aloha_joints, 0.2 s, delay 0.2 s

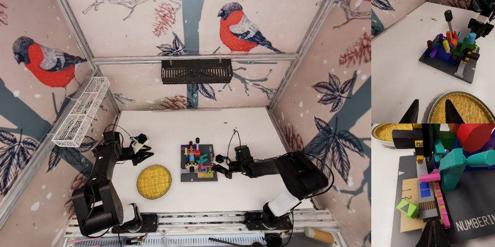R joints 19 95 26 18 -47 -43, 249 -88 40, 16 83 -53, 98 -19 0, 1. L joints 17 77 53 -50 58 72, 284 242 184, 38 -77 -52, -90 -44 0, 32. Camera -119 63 883, 64 0 -77, -2 -100 -1
[0.289, 1.349, 0.921, -0.877, 1.014, 1.264, 0.37, 0.332, 1.662, 0.457, 0.317, -0.819, -0.753, 0.02]

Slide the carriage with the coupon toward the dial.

[0.289, 1.349, 0.921, -0.877, 1.014, 1.264, 0.36, 0.319, 1.622, 0.407, 0.285, -0.833, -0.794, 0.01]
